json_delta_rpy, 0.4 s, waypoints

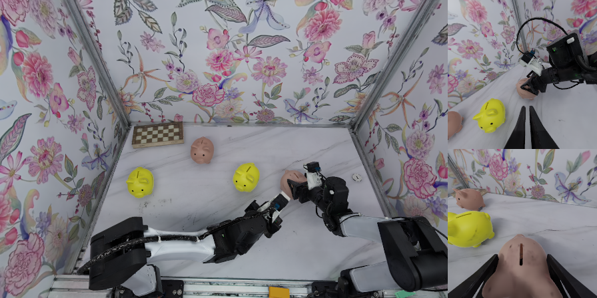R 365 -202 98, 85 37 -37, 38 -92 -5, 74. L 215 -86 205, 74 -64 -20, -67 -70 -25, 8. Camera -136 62 884, 64 2 -77, 1 -100 -1

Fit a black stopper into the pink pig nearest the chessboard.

{"right": {"position": {"x": 10.9, "y": -19.4, "z": -1.7}, "rotation": {"roll": -2.1, "pitch": -1.8, "yaw": -5.5}, "grip": 0.37}, "left": {"position": {"x": 0.0, "y": 0.1, "z": -0.3}, "rotation": {"roll": 0.1, "pitch": 0.0, "yaw": 0.0}, "grip": 0.07}}
